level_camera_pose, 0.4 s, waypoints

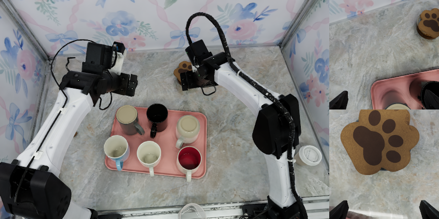R 123 736 501, -6 92 39, 98 -1 18, 92. L -148 612 429, 17 78 60, 96 0 -28, 93. Camera 834, 0 89 46, 100 0 0
R531684375494592539598499518092 L463653357517578560596500472093

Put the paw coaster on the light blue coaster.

R547679366493591540598499519093
